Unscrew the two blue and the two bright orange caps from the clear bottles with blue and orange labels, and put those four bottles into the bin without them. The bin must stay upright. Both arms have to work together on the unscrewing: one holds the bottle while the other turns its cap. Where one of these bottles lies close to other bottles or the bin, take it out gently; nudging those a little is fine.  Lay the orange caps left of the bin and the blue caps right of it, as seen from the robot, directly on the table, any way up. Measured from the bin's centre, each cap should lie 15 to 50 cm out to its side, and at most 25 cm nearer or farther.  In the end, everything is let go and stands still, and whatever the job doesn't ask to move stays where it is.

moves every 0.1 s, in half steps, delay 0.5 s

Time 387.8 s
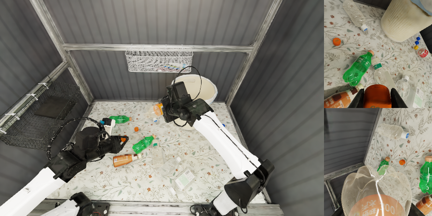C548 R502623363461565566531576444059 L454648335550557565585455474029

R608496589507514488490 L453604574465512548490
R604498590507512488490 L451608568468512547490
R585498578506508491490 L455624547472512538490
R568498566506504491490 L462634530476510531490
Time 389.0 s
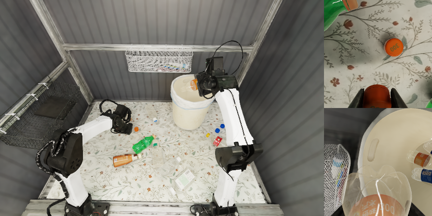C548 R550614396494560580531577444059 L443693372511594533598495479029

R498500504 L484536476490500504490
R499494502 L483538474489500506490
R500494500 L483538474487500506490
R500496500 L483536474487500506490
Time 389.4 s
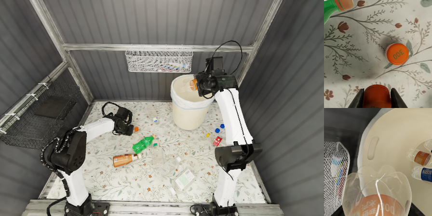C548 R549614397492561579532577444059 L444698374512593535598496478029

L486530477490502504490
L490520483492502503490
L496510490
L500502496
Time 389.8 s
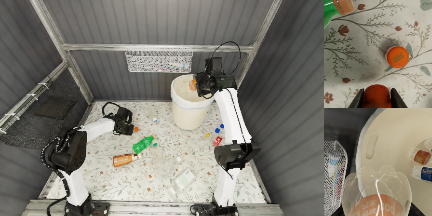C548 R548615397491561579532577444059 L444698374512593536598496478029

L500502496
hold
hold
hold
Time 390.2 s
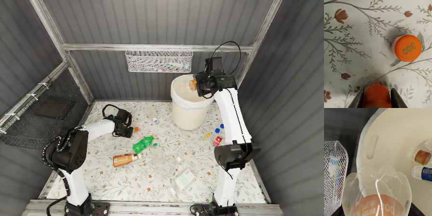C548 R548615397491561579532577444059 L442702372510594532598497478029

hold
hold
hold
R501496498
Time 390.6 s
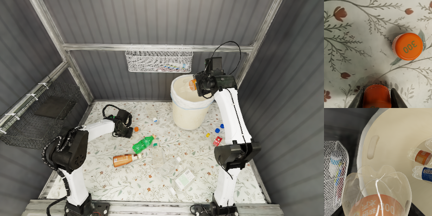C548 R548615398491561579532577444059 L442702371510594531597497478029

R501496498
R500500504501496492490 L500498500500500500520
R502504512502490484490 L500498500500500500520
R504510521505482472490 L500496500500500500517
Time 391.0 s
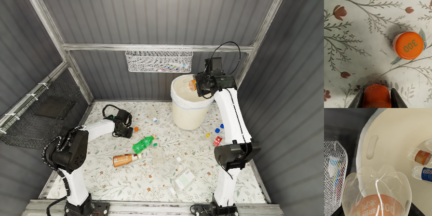C548 R548616398491561579532577444059 L442702371510595531597497478029

R504516532507476462490 L502496501
R503524540507470455490 L501496503
R505534545504470452490 L501494503
R508540549502470451490 L500466500
R510536549505470450490 L499440497
R511522543507472455490 L500410496
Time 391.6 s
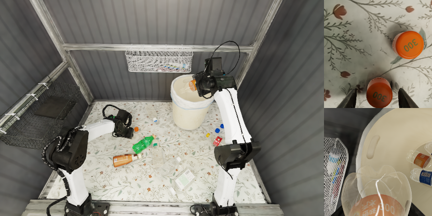C548 R548615398491560579540575448059 L441702371510595531597497478047

R511510537509474461490 L500384496508500497500
R508506533509476463490 L499370493508500497500
R507504526507484473490 L499400493508500497500
R506512528506486474490 L496410483
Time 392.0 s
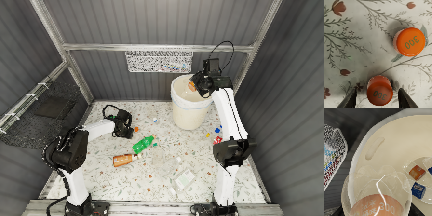C548 R548620403491560579563565457059 L441702370509595529598497478047

R505522530506484474490 L493414469
R505528536505482472490 L492396467
R504534532503488477490 L496406479505500498500
R505554535495492485490 L493404474507500499500
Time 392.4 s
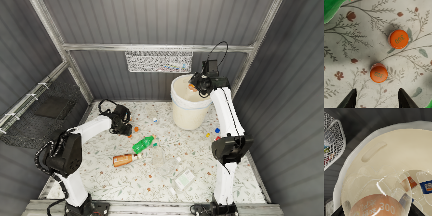C548 R549622407492560580579553468059 L441690369509595530598497478047

R504568538491496490490 L492410462
R502584544488498493490 L489402452
R503568536491500496490 L493414465505500498500
R505560530491502496490 L493412465505498498500
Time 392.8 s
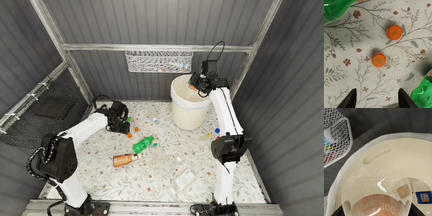C548 R549623410492558581587544477059 L440680366509595529598497478047

R507552525493502497490 L491414459
R508562527489502495490 L489404452
R508554523491502496490 L492418462505498498500
R509568521486500492490 L494442472505498498500
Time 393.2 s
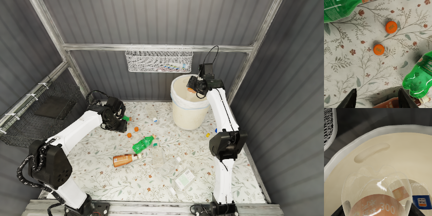C548 R548633414492562578590539478059 L438669361509595529598497478047

R508580516481500488490 L497468481
R509580515482500486490 L500480489
R509598506475500481490 L502478494505500498500
R505608493470500479490 L503478499508500497500
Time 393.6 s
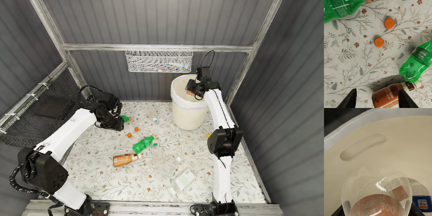C548 R548641417492565575590537477059 L437659357509595529598497478047

R506594491472502478490 L503480499508500497500
R513584479472504480490 L502484501505500498500
R513572469473506482490 L503494503
R516560466474508485490 L503500503
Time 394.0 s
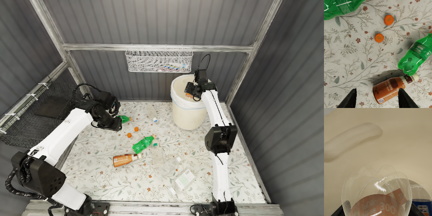C548 R549650421494570572592532476059 L436656354509596528598497478047

R518560466473508487490 L502506501
R515556467474508489490 L501506503
R511550474478506491490 L501506503
R509546478480506492490 L501506503
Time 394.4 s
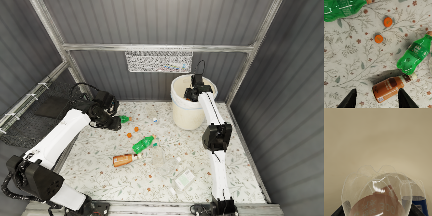C548 R550662420501577564594521473059 L436653354510595531598497478047

R509540478481506492490 L501506503
R509538478482506491490 L501506503
R508540475482506491490 L501506503
R508540475482506491490 L501506503
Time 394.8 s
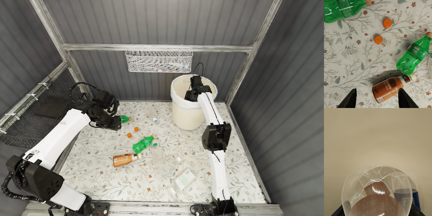C548 R552666417506582557594515470059 L436653354510594531598497478047

R507540477483506493490 L501504503
R506540479483506493490 L499504502
R504540480484504496490 L500504500
R503538482484504496490
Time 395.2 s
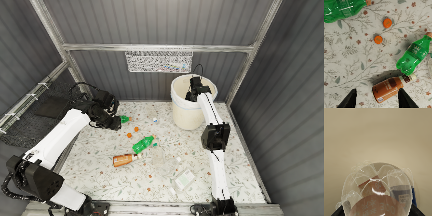C548 R553669415509584554594511468059 L436653354510594531598497478047

R502538484484504496490
R502536484486504497490
R502532486486504497490
R502524486490504498490
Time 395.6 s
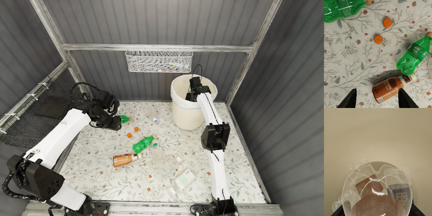C548 R554669415511585552594509467059 L436653354510595531598497478047

R502518490493502497490
R500510494
R502502496
hold
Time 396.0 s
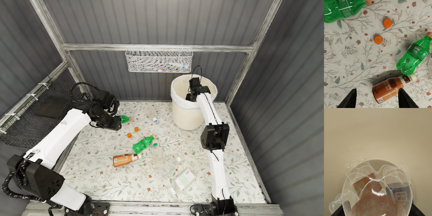C548 R554671414511586550594507466059 L436653354510595531598497478047

hold
R500500500500500500515
R500500500500500500515
R500498500500500500513
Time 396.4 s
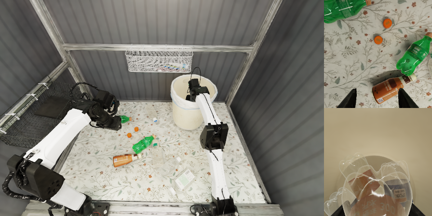C548 R554674412513587547594505465059 L436653354510594531598497478047

hold
R492480514510496506500
R484462528519494512500
R475426546534488518500
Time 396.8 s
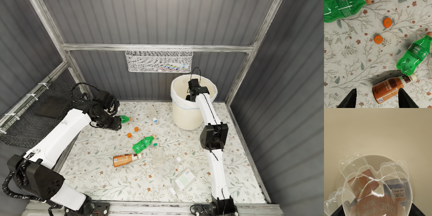C548 R554674412513588546594504465066 L436653354510595531598497478047

R465386559549486524500
R477350545553490528500
R490320524554496533500
R494294509554498531500
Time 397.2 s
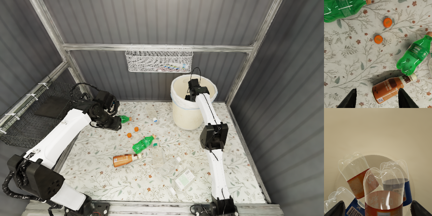C548 R554674412513588546594505465073 L436654354510595531598497478047

R498282506555500529500
R498300478546498519500
R494326450534494512500
R493342417523490503500
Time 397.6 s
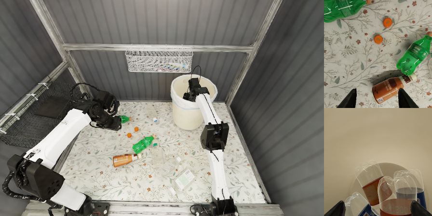C548 R550670417504583556594516470073 L436654354510595531598497478047

R492346397518486499500
R495358379511482494500
R499374370507478488500
R501390364504472480500
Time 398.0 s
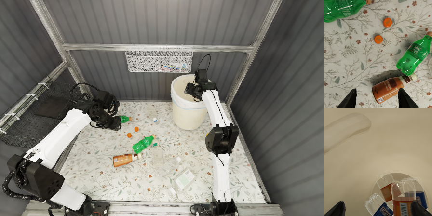C548 R550647416497571570591530473073 L436654354510595531598497478047

R504402361503468476500
R504418379504468474500
R504432396503472476500
R501456434504478484500
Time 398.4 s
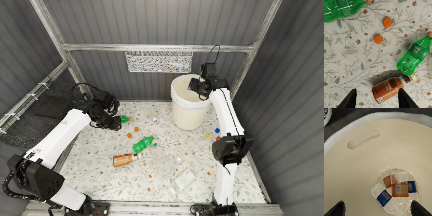C548 R551627402496567574592531477073 L436654354510595531598497478047

R500476463502486490500
R499484482504490495500
R496482488504492500500
R497480490506492500500
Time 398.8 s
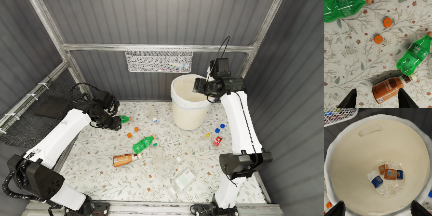C548 R552613383494567574597521489073 L436654354510595531598497478047

R497476492508494501500
R495474491508494501500
R496476494508496501500
R499482497506498500500
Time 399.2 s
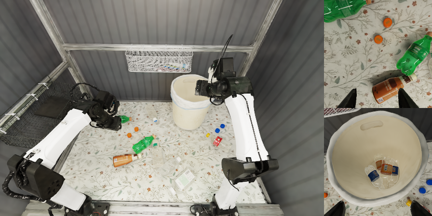C548 R552611378494568573599515493073 L436654354510595531598497478047

R500488500
R498494504
R500496504
R500496504
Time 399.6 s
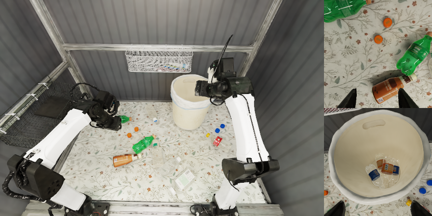C548 R552610377492568573599515496073 L436654354510595531598497478047

R500496504
R500498504
hold
hold
hold
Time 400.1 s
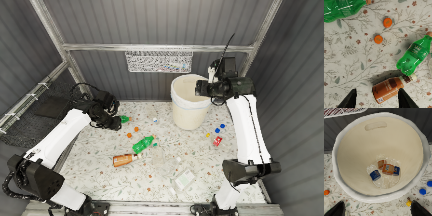C548 R551609376492567574599515497073 L436654354510595531598497478047

hold
hold
hold
hold
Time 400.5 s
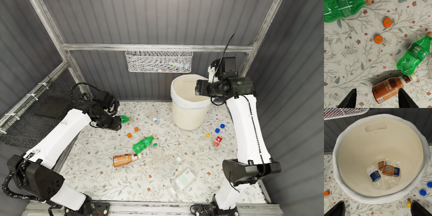C548 R551608376492566574599515497073 L436653354510595531598497478047

hold
hold
hold
hold
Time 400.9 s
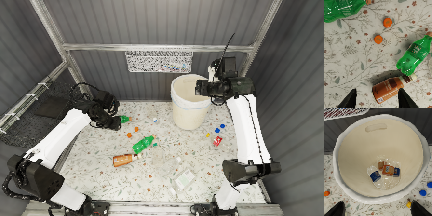C548 R551608376492566574599515497073 L436653354510595531598497478047

hold
hold
hold
hold
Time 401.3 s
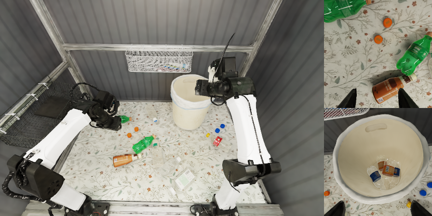C548 R551608376492566574599515497073 L436653354510595531598497478047

done
